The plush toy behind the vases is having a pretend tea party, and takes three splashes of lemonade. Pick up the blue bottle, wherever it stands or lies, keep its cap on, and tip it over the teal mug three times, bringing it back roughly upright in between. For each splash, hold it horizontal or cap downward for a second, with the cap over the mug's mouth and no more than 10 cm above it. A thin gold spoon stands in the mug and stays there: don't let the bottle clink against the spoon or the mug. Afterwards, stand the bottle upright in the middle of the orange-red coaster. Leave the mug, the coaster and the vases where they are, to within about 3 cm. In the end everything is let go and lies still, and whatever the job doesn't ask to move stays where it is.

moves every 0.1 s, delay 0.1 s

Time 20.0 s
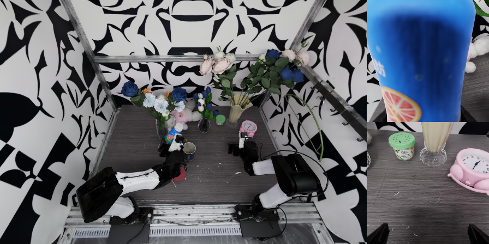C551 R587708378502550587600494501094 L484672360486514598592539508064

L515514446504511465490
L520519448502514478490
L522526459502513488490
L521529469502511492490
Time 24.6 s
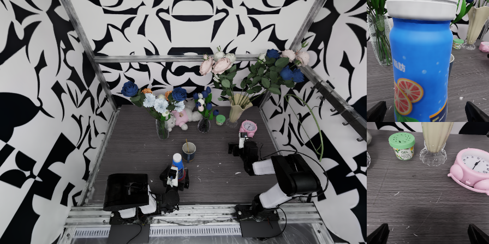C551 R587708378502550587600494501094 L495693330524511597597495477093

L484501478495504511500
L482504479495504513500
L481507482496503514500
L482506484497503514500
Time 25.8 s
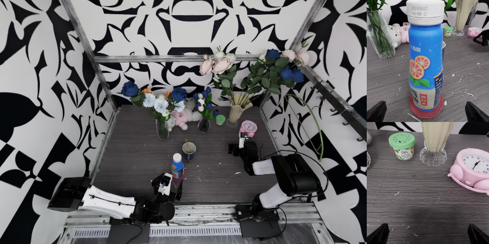C551 R587708378502550587600494501094 L489690318534522592594500465093

L500495500
L500497500
hold
hold
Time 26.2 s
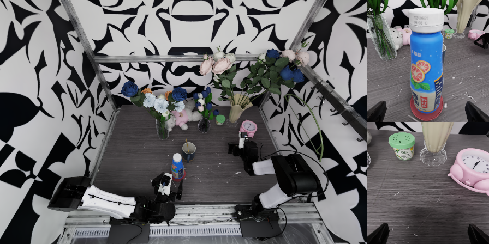C551 R587708378502550587600494501094 L489689318532521592594500467093

hold
hold
hold
hold
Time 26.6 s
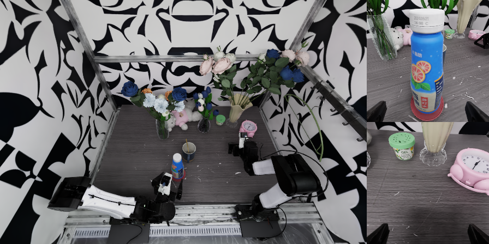C551 R587708378502550587600494501094 L489689318532521592594501467093

hold
hold
hold
hold
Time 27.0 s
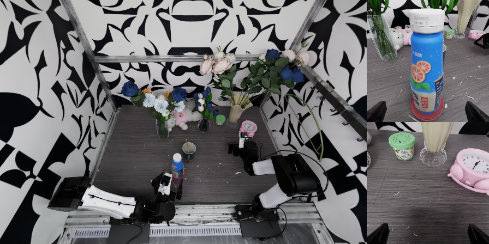C551 R587708378502550587600494501094 L489689318532521592594501467093

hold
hold
hold
hold
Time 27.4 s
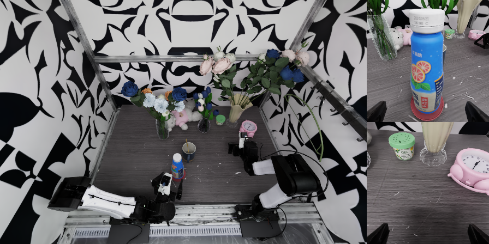C551 R587708378502550587600494501094 L489689318532521592594501467093

done
